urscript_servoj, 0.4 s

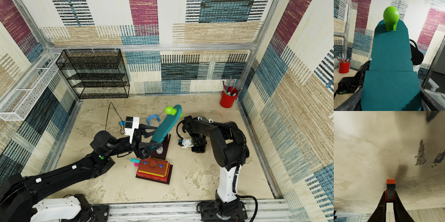R joints 19 109 66 -55 17 -54, 293 -259 17, -6 -32 -94, 96 -28 3, 11. L joints -45 71 38 47 37 -23, 196 -32 341, 12 -98 18, -96 -7 26, 78. Camera -122 -65 881, 63 0 -77, -3 -100 -2
servoj([0.3278, 1.9076, 1.1574, -0.9673, 0.2948, -0.9389]) # right
rq_move(224) # right
servoj([-0.7827, 1.2364, 0.6582, 0.8146, 0.6530, -0.3986]) # left
rq_move(42) # left

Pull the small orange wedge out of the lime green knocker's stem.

servoj([0.3299, 1.9126, 1.1553, -0.9986, 0.2886, -0.9467]) # right
rq_move(255) # right
rq_move(156) # left
